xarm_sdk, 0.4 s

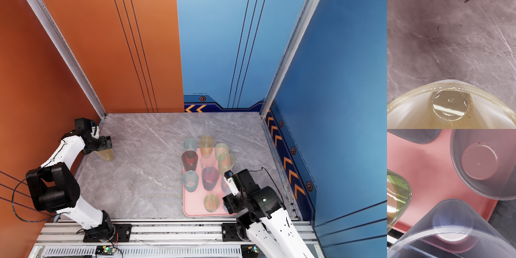R 105 -255 130, 30 14 -94, 43 -90 0, 82. L 387 420 123, 42 13 -90, 28 -96 -1, 93. Camera -127 -87 880, 64 1 -77, -1 -100 -1
right.set_servo_cartesian([104.8, -255.4, 129.9, 179.9, -19.5, 25.4])
right.set_gripper_position(742)
left.set_servo_cartesian([387.4, 420.0, 123.3, -179.6, -26.3, 16.0])
left.set_gripper_position(845)

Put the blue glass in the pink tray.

right.set_servo_cartesian([104.8, -255.4, 129.9, 179.9, -19.5, 25.3])
right.set_gripper_position(590)
left.set_servo_cartesian([391.0, 422.7, 125.1, -179.6, -27.3, 16.0])
left.set_gripper_position(850)
